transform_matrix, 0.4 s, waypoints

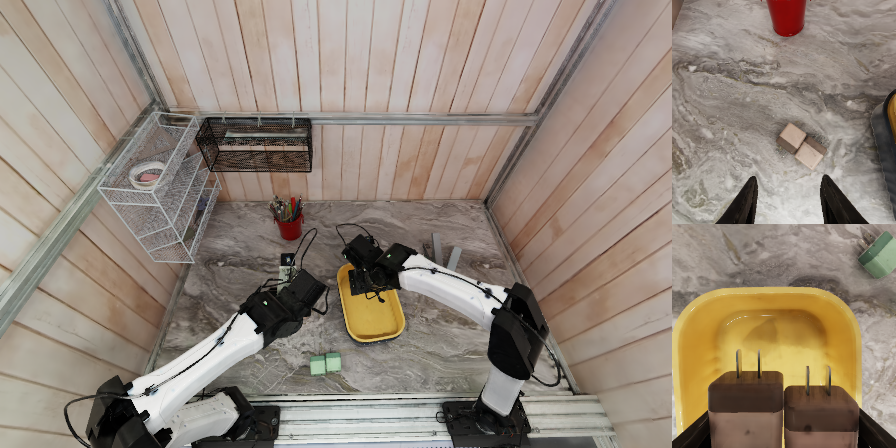R 319 -41 129, 39 0 -92, 13 -99 6, 84. L 261 182 178, 66 12 -74, 8 -99 -9, 45. Camera -83 71 880, 63 -2 -77, -2 -100 0
right matrix: 0.912 0.129 0.389 0.319 0.141 -0.990 -0.003 -0.041 0.385 0.057 -0.921 0.129; gripper: 0.084
left matrix: 0.747 0.081 0.660 0.261 -0.001 -0.992 0.123 0.182 0.665 -0.093 -0.741 0.178; gripper: 0.045

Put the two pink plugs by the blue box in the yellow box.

right matrix: 0.908 0.153 0.390 0.323 0.145 -0.988 0.050 -0.030 0.393 0.011 -0.920 0.131; gripper: 0.043
left matrix: 0.744 0.089 0.663 0.261 0.007 -0.992 0.126 0.182 0.669 -0.089 -0.738 0.178; gripper: 0.046
